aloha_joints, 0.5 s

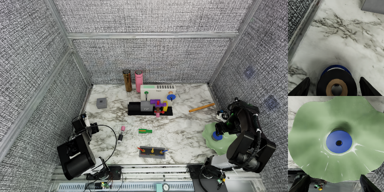R joints -31 84 67 -77 3 -35, 189 -430 131, -9 -2 -100, 7 -100 1, 78. L joints 32 81 25 7 8 9, 286 457 31, 62 22 -75, 33 -94 0, 79. Camera -118 64 887, 63 0 -78, -1 -100 -1
[0.567, 1.420, 0.437, 0.115, 0.146, 0.165, 0.85, -0.541, 1.460, 1.164, -1.348, 0.051, -0.610, 0.84]

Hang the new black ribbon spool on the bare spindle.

[0.550, 1.440, 0.448, 0.102, 0.124, 0.149, 0.86, -0.541, 1.460, 1.164, -1.348, 0.051, -0.610, 0.85]
